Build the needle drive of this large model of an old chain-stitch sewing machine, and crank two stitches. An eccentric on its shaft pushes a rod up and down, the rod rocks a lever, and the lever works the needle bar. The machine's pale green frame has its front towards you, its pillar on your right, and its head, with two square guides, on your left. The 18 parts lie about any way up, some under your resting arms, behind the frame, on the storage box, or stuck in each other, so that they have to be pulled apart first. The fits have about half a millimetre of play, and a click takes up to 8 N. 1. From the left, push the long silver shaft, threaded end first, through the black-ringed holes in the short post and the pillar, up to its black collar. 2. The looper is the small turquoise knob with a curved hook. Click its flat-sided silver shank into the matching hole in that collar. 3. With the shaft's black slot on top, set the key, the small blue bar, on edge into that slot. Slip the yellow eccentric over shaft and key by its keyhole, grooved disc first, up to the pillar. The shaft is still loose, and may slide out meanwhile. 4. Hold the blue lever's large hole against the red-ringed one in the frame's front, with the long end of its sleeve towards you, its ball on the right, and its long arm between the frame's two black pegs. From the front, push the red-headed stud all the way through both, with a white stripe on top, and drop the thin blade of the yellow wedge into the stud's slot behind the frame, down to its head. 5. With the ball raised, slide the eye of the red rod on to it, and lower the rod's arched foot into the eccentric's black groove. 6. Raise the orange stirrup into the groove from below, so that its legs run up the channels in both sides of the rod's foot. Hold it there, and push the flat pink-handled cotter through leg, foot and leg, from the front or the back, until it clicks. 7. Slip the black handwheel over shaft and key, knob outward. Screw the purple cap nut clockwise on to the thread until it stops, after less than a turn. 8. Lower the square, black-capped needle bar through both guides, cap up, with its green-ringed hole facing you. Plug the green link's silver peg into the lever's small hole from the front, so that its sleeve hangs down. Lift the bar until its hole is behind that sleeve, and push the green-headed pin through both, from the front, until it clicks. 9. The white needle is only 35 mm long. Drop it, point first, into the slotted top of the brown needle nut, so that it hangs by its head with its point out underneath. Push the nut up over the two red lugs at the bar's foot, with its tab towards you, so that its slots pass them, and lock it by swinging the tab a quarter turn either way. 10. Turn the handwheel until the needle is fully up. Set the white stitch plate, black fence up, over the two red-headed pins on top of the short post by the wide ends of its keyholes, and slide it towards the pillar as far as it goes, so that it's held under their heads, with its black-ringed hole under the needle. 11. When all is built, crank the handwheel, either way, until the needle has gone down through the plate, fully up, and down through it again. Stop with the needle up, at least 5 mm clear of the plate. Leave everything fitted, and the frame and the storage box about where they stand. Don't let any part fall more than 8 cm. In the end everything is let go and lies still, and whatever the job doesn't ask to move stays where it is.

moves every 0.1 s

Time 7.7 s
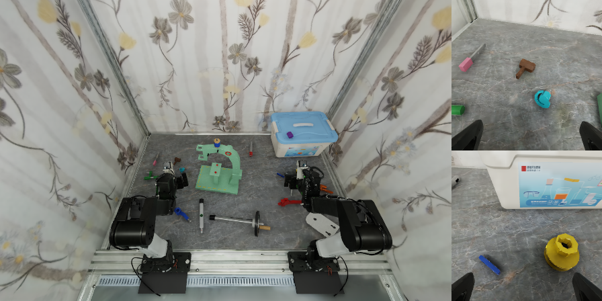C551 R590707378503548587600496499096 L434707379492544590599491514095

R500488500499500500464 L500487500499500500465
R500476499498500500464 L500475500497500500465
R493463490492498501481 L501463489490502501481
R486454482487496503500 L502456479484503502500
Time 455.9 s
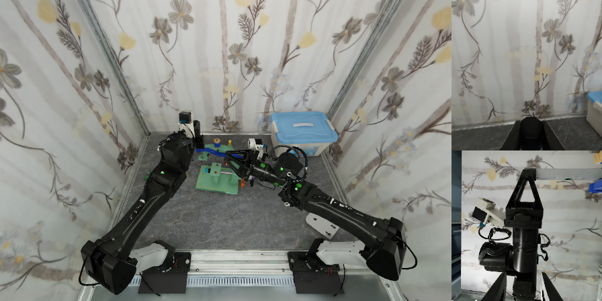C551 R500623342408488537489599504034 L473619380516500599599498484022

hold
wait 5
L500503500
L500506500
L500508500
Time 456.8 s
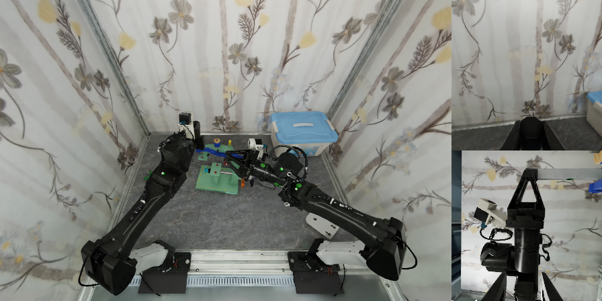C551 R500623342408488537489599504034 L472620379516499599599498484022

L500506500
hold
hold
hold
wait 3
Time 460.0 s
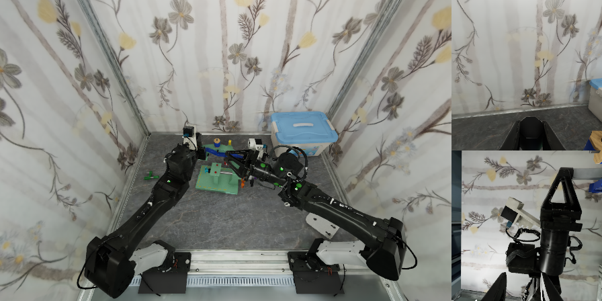C551 R500623342408488537489599504034 L473635380517503599599498483022

L500496499504500499500
L500496499504500499500
L500496499503500499500
L500496500
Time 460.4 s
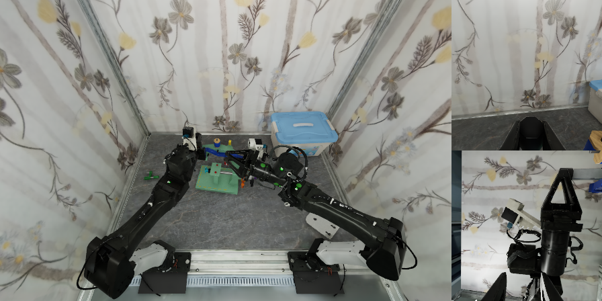C551 R500623342408488537489599504034 L473635379517501599599497483022

L501496500
L501497500
hold
hold
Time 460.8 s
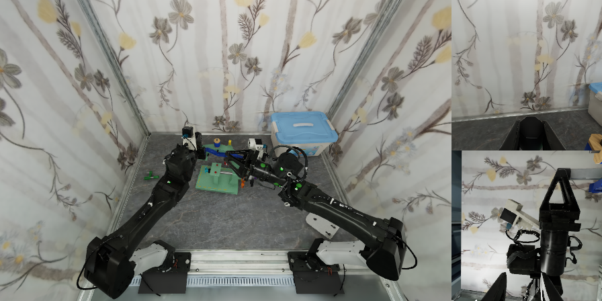C551 R500623342408488537489599504034 L472634379517500599599497483022

hold
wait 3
L499505501
L499508500
L500510500
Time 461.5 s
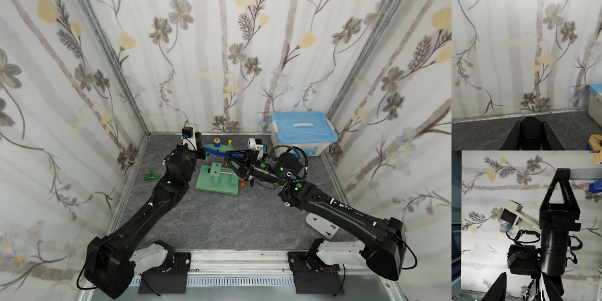C551 R500623342408488537489599504034 L472634379517499599599497483022

L501513500
L500510500
L500512501
L500515501498499502500
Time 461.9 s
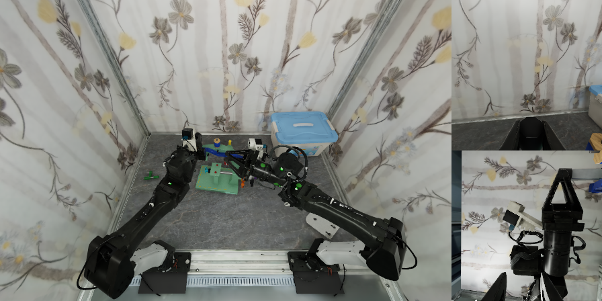C551 R500623342408488537489599504034 L472635379517496599599496483022

L500515501497500502500
L500515501496500502500
L499515501495499502500
L501515501495500502500
L500515501495500502500
L499515501495499502500
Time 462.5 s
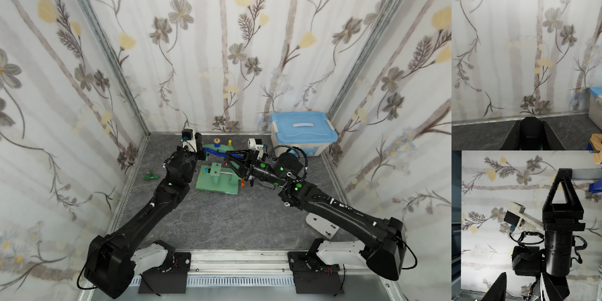C551 R500623342408488537489599504034 L472635379516495599599496483022

L500515501495500502500
L500515501495500502500
L500515501495499502500
L501514501495500502500
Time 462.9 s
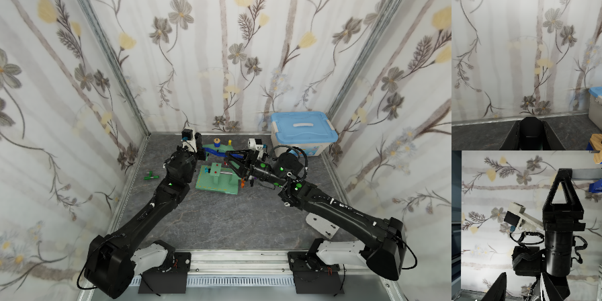C551 R500623342408488537489599504034 L472635379516495598599496483022

L500514501495500502500
L499514501495499502500
L500514501495500502500
L500514501495500502500
L501508502494499502500
L502500503493500503500
L501501503493500503500
L501502503495499502500
L501502502
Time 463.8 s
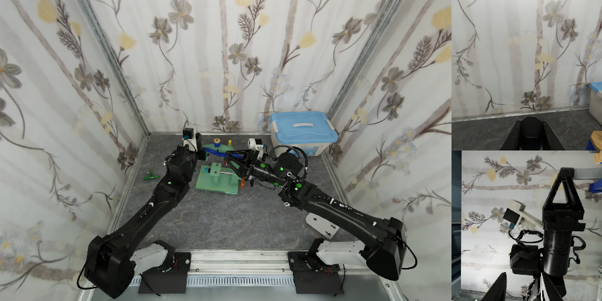C551 R500623342408488537489599504034 L473636379517500599599498483022

L501502502
L500501502
L500502502
L500501502
L500501502
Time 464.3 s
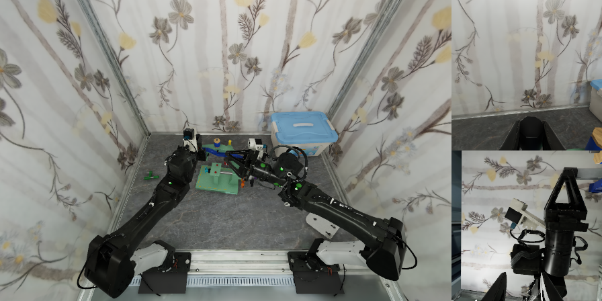C551 R500623342408488537489599504034 L473637380516501599599498484022

hold
L499498502
L499498502
L499498501
L500497501
L500497501
L500497501
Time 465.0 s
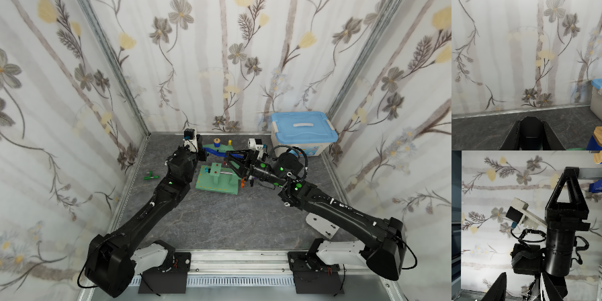C551 R500623342408488537489599504034 L473638380516502599599498484022

L500497501
L500496500
L501496500
L501496500
L501499500
L500501500
L500503500
L500505500
L501505500
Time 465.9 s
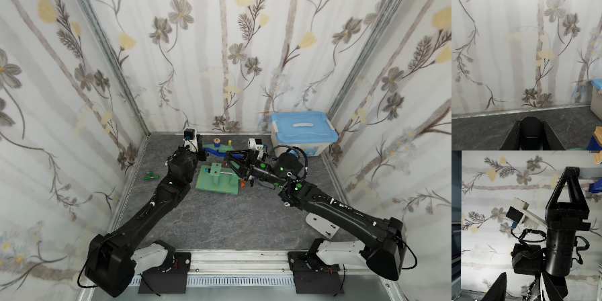C551 R500623342408488537489599504034 L473638380516501599599498484022

L501505500
L501505500
L500505500
L501505500
L501505500
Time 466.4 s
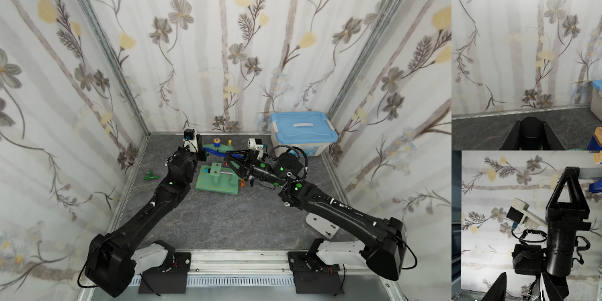C551 R500623342408488537489599504034 L473638380516500599599498484022

L501505500
L500505500
L500505500
L501505500
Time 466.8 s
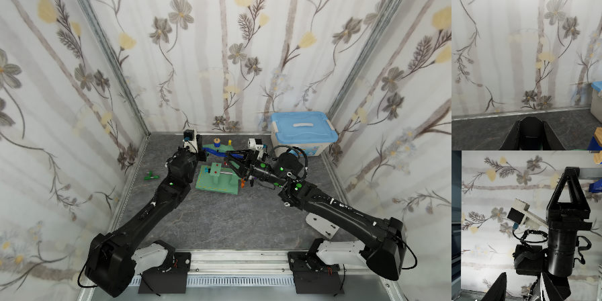C551 R500623342408488537489599504034 L473638380515499599599497485022

L501505500
L501505500
L501504500
L502504500
L503503499
L502503500
L501504500
L501505500
L501507500
L501507500
L501507500
L501506500
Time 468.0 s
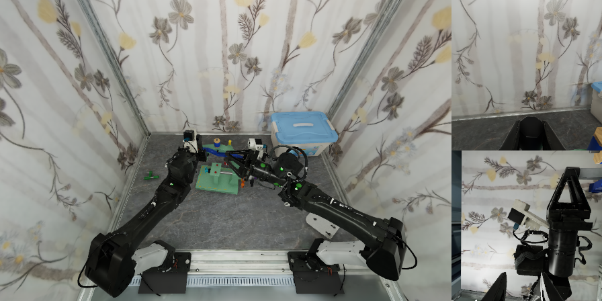C551 R500623342408488537489599504034 L473638380515498599599497485022

L501506500
L501506500
L501506500
L501506500
L501506500
L501506500
L501505500
L501506500
L501505500
L501505500
L500505500
L500504500
L500504500
L500504500
L500503500
L500503500
L500503500
L500503500
L500503500
L500503500
L500503500
L500506500
L500509500
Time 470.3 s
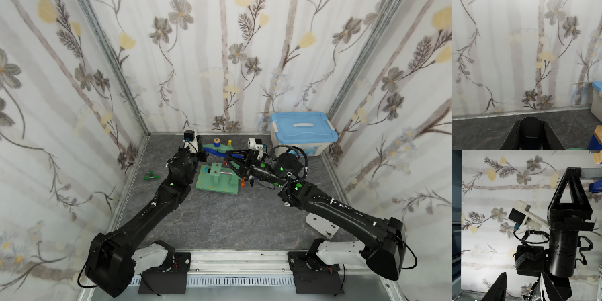C551 R500623342408488537489599504034 L473641380515502599599498485022

L500508501
L499489500505500497500
L499489500506500498500
L499490500505500498500
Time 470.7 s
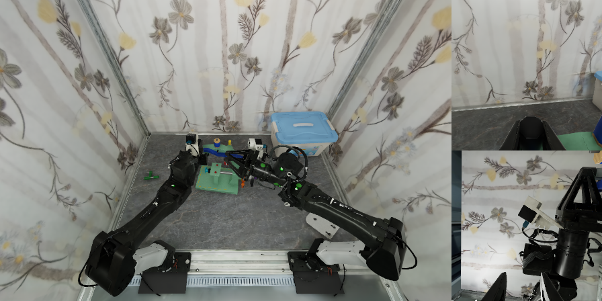C551 R500623342408488537489599504034 L473645380515505599599498485022

L499490500505500498500
L499489501505500498500
L499489501505500498500
L499489501505500498500
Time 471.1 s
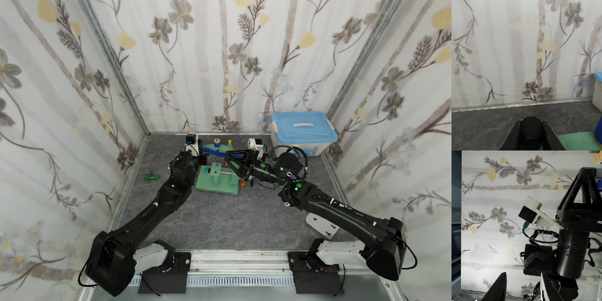C551 R500623342408488537489599504034 L473645380515504599599498485022

L499489501504500499500
L500490500504500499500
L500490500504500499500
L500491500504500499500
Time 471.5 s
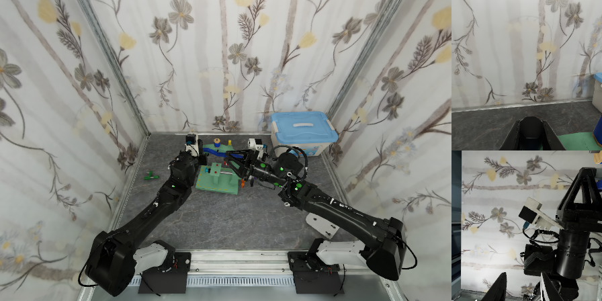C551 R500623342408488537489599504034 L473645380515503599599498485022

L499491501503500499500
L500491500503500499500
L501491500503501499500
L501491500503501499500
L500492500
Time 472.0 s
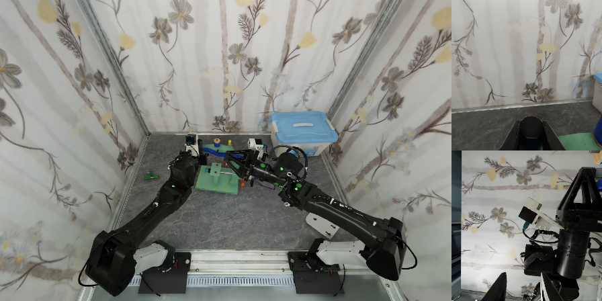C551 R500623342408488537489599504034 L473645380515503599599498485022

L501492500
L501492500
L501493499
L501493499
L501493500
L501493500
L501493500
L501493500
L501494499
L501494499
L501494499
L501494500
L501494500
L501494500
L501494500
L501495500
L500495500
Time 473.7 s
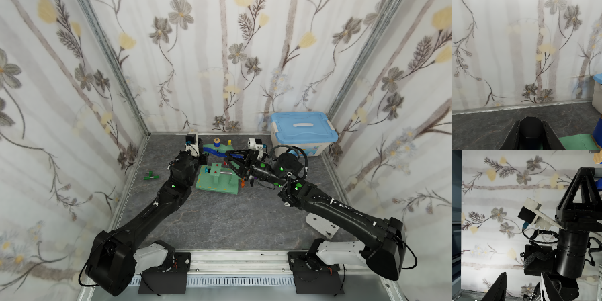C551 R500623342408488537489599504034 L473644380516502599599498484022

L500496500
L500496500
L501496499
L500496499
L500496500
L500496500
L500496500
L500496500
L500496500
L500496500
L500497500501500500514
L500497500
L499502500499499500496
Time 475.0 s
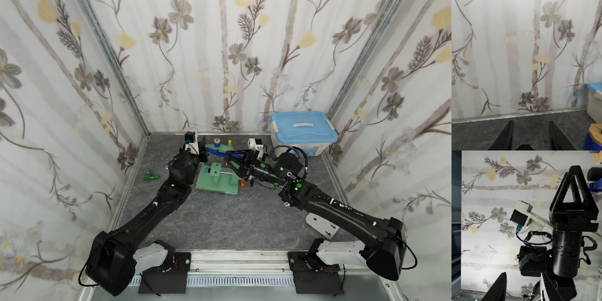C551 R500623342408488537489599504034 L474638380518495598598496482033

L496516500494497502490
L495521501493497503500
L495521501493497503500
L495518500494497503500
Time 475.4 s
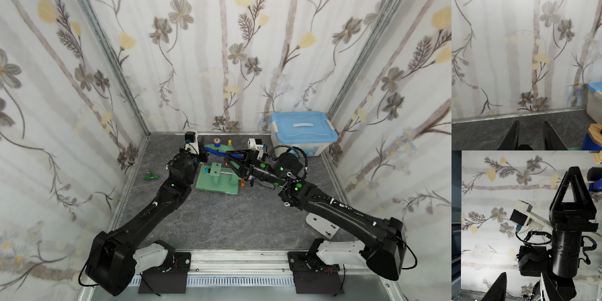C551 R500623342408488537489599504034 L474639380518497598598497482025

L496516500495498502500
L497512500496498502507
L498506500498499501507
L499500499500499500510
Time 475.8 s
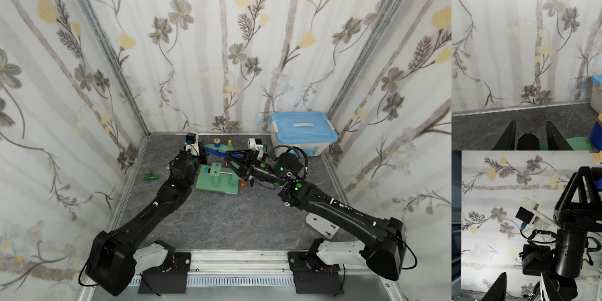C551 R500623342408488537489599504034 L473643380516502599599498484033

L499497500501500499506
L500497500
L500497499
L501497499
L501497499
L501496499
L501496499
L501496499
L500497500
L500496500
L500496499
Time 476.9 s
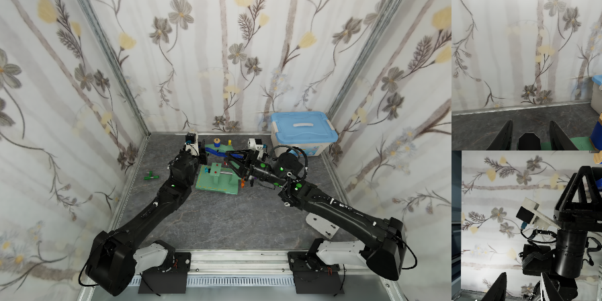C551 R500623342408488537489599504034 L473643380516502599599498484037

L500497499
L500498500
hold
hold
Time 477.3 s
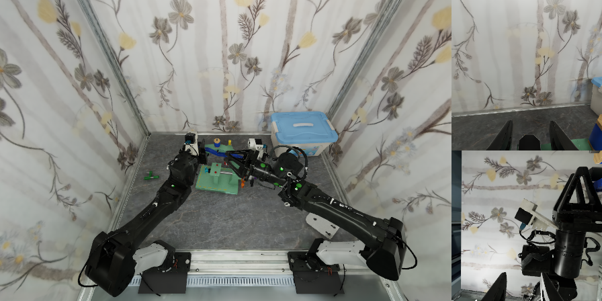C551 R500623342408488537489599504034 L473642380516500599599497484037

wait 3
L499499490
L498497479
L492495467497495499531
L487494461494491497531
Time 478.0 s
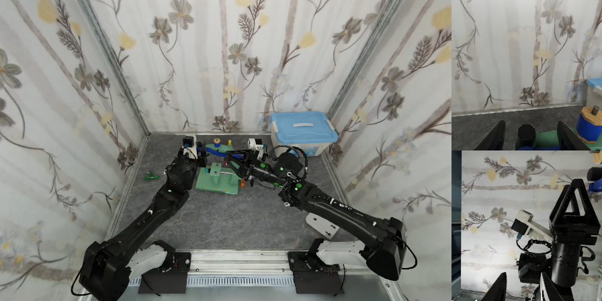C551 R500623342408488537489599504034 L473639372517498599598496483060

L472502476490484494516
L457512492486478493500
L450519508483475493500
L447517513484475491500
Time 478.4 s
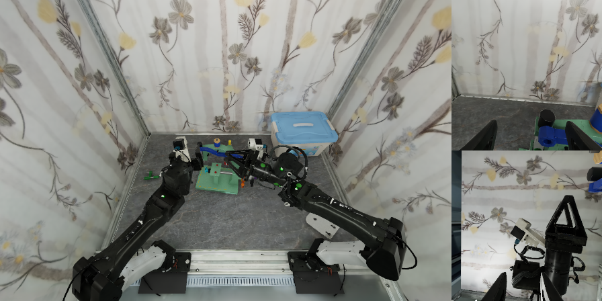C551 R500623342408488537489599504034 L463640369500507600599487501068

L449517515485476490500
L452520514486476490500
L456524514486477490500
L458525514486477490500
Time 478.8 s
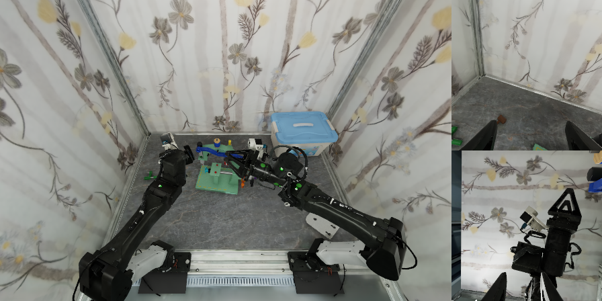C551 R500623342408488537489599504034 L449646375479521595594478525068

L458526513487477489500
L459526513488476489500
L460528511488476490500
L462529511488476490500
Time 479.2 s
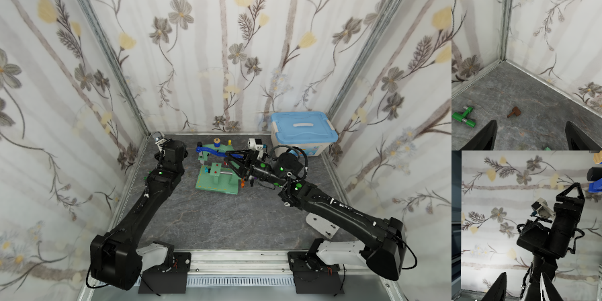C551 R500623342408488537489599504034 L438655381463536586584473548068

L463531508488476490500
L463532506488476490500
L464535504488476490500
L465536502487475491500
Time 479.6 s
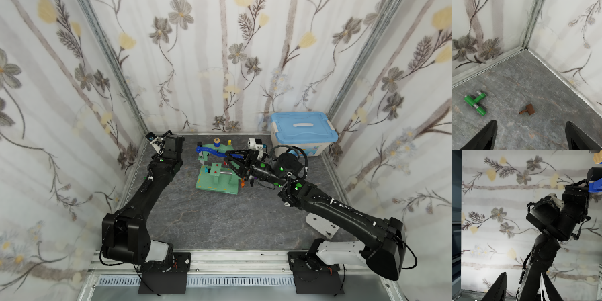C551 R500623342408488537489599504034 L428665385451550571568470567068

L467538500487475491500
L468539498487475491500
L469540496487475492500
L470540494486475492500
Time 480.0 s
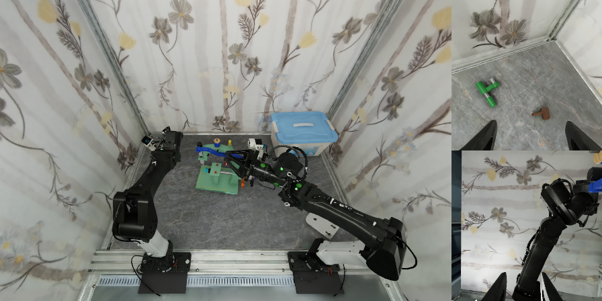C551 R500623342408488537489599504034 L419678388444563553547472584068

L472540493486475492500
L473541491485476492500
L474542489485476491500
L476544488484476491500
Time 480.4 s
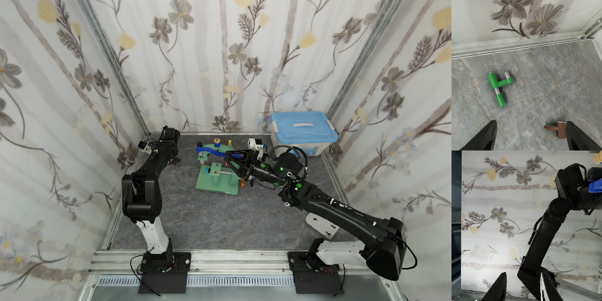C551 R500623342408488537489599504034 L411690390441574532524478594068

L477545488484477490500
L480543487484478490500
L486531485486484493500
L488526484487486494500
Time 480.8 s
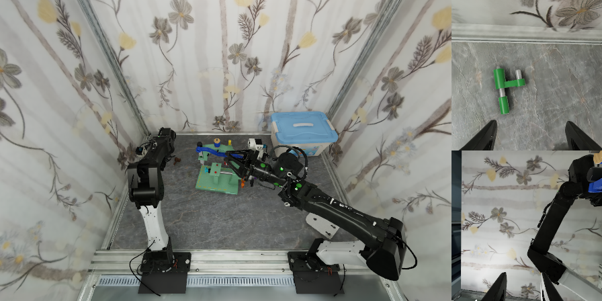C551 R500623342408488537489599504034 L406702391444581514503485599068

L490522484488487494500
L489522486488488495500
L489522485487489495500
L493517483488492497500
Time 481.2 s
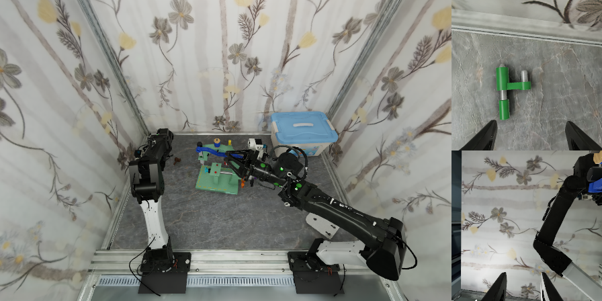C551 R500623342408488537489599504034 L403708391448585505492489599068

L494513484489494498500
L495511483490496499500
L493511485490496499500
L492513485490496499500
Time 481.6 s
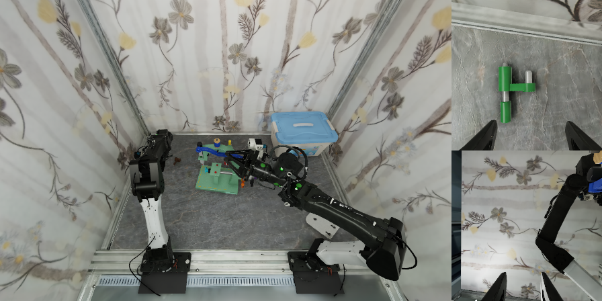C551 R500623342408488537489599504034 L402711391449586502488491599068

L492513485490497499500
L493513485490497499500
L494510486491498499500
L496508486491498500500
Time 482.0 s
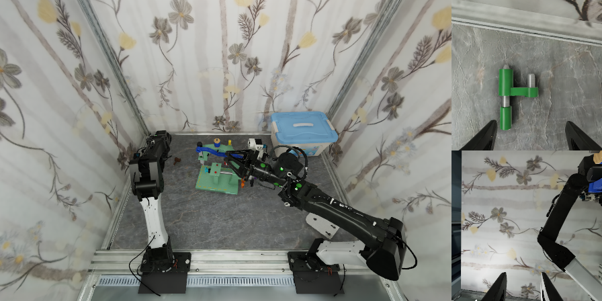C551 R500623342408488537489599504034 L401713390450587500486492599068

L496505487492499500500
L497504487492499500500
L497505487492499500500
L497504487492499500500
L497504488492499500500
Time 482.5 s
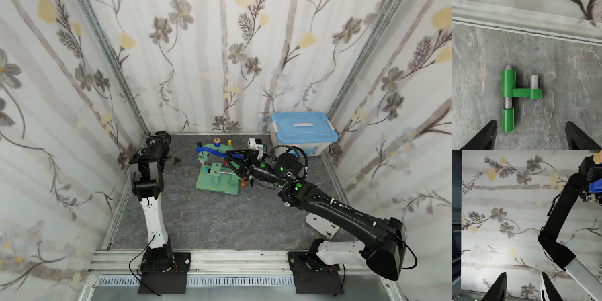C551 R500623342408488537489599504034 L400714389451587497486495599068

L498503489493499501500
L498500492495500501500
L499499495
L498498498
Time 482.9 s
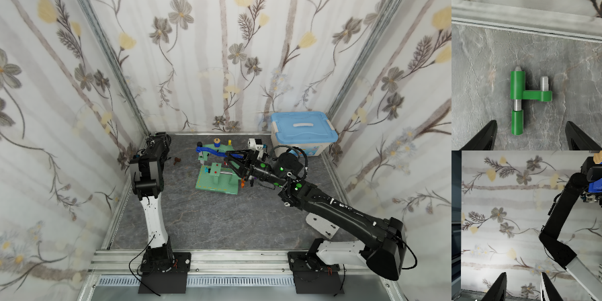C551 R500623342408488537489599504034 L400715387451587493485500599068

L498498500
L498498501
L499499501
hold
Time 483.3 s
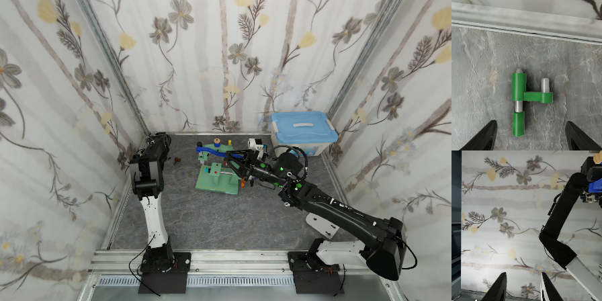C551 R500623342408488537489599504034 L400714386450586492485500599068

hold
hold
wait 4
L497506502
L493513501501500501500
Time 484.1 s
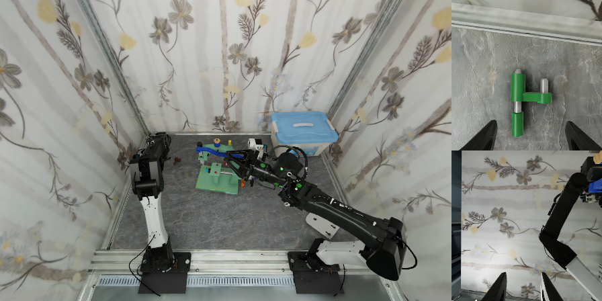C551 R500623342408488537489599504034 L399714387450586493485499599068

L491518500
L490521497
L490520497
L493516498
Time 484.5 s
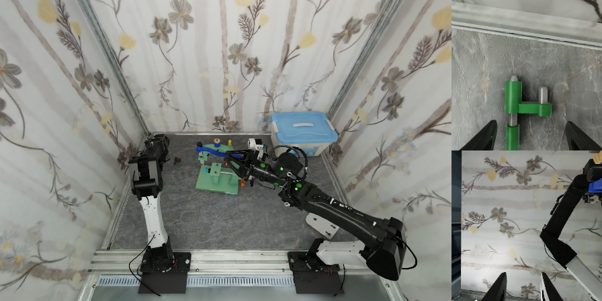C551 R500623342408488537489599504034 L397718387449586494484498599068

L494514498
L495514497498501501500
L495515496
L494516495497501500500
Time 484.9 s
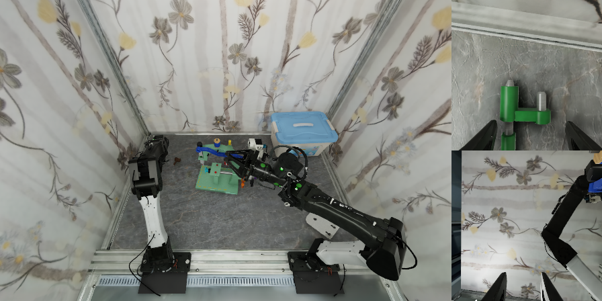C551 R500623342408488537489599504034 L395720388449586495485497599068

L494516495
L496512495
L498510495
L500508496
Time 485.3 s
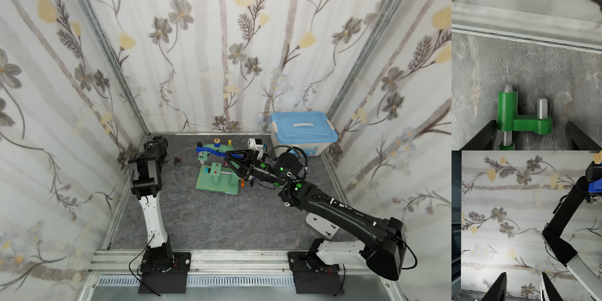C551 R500623342408488537489599504034 L394722388449586494485497599068

L500508495
L500508495
L500508495
L500507496
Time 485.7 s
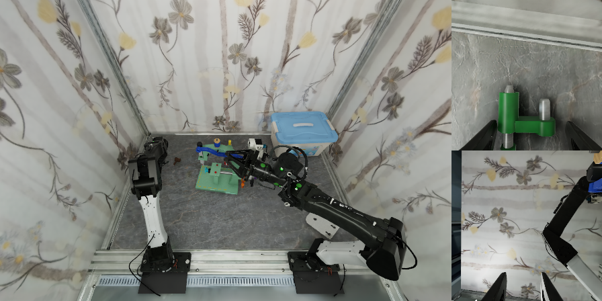C551 R500623342408488537489599504034 L394723387449586494485499599068

L500504497
L499502498
hold
hold
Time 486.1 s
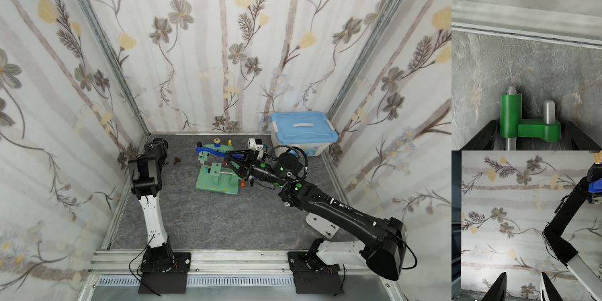C551 R500623342408488537489599504034 L394724386449586493485500599068

hold
hold
hold
L501499500500500500470
L501499500500500500470
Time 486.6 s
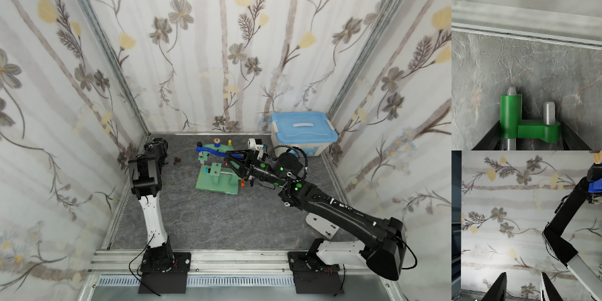C551 R500623342408488537489599504034 L394724386449586493485500599053

L501499500500500500484
L501499500500500500488
L501499500500500500488
L501499500500500500488
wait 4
R498509493497503498493 L501488501
